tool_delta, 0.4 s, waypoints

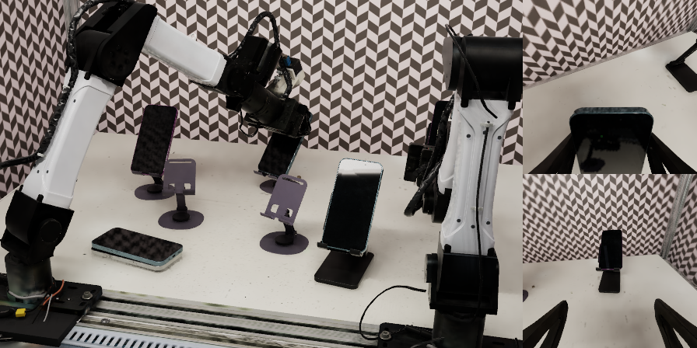R 328 424 1113, 23 9 97, 97 7 -24, 98. L 61 432 1315, 52 58 63, 78 0 -63, 71. Camera 562, 0 38 93, 100 0 0

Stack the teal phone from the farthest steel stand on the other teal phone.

R500500500 L559501455499506508483
